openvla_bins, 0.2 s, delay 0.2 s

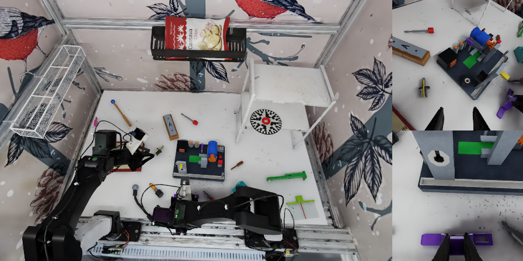R -42 263 881, 3 -23 97, 100 3 -2, 17. L -186 92 845, 70 -4 71, 62 53 -58, 31. Camera 932, 0 -54 -84

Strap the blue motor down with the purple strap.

128 121 117 128 128 127 0 128 128 128 128 128 128 85
